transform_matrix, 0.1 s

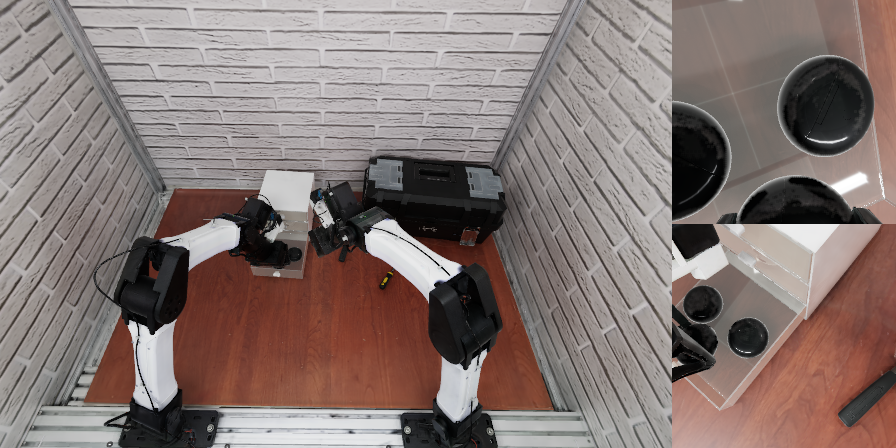R 414 -25 175, 47 38 -79, 57 -82 -5, 60. L 420 112 42, 19 -34 -92, -26 -92 29, 50. Camera -116 -48 884, 63 -1 -78, 1 -100 1
right matrix: 0.668 0.573 0.475 0.414 0.433 -0.818 0.379 -0.025 0.605 -0.047 -0.795 0.175; gripper: 0.060
left matrix: 0.948 -0.255 0.193 0.420 -0.179 -0.923 -0.341 0.112 0.265 0.289 -0.920 0.042; gripper: 0.050

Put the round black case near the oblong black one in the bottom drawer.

left matrix: 0.941 -0.267 0.206 0.421 -0.182 -0.917 -0.355 0.110 0.284 0.296 -0.912 0.037; gripper: 0.038
